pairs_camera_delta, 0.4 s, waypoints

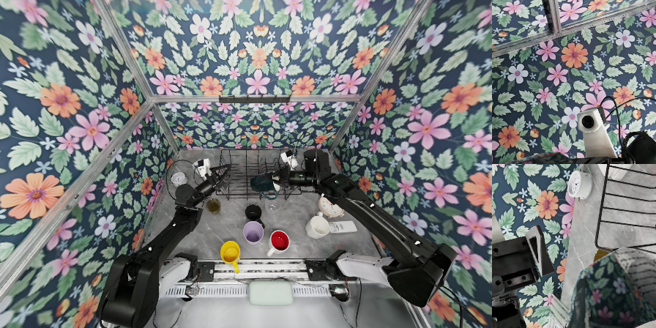R 97 56 602, -85 3 52, 49 42 77, 6. L -67 29 608, 78 -59 21, -3 -36 -93, 95. Camera 801, 0 -63 -77

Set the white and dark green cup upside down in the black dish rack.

R: position x=-22 y=-69 z=-27 rotation rx=+7.5 ry=-16.3 rz=+10.1 grip=-6
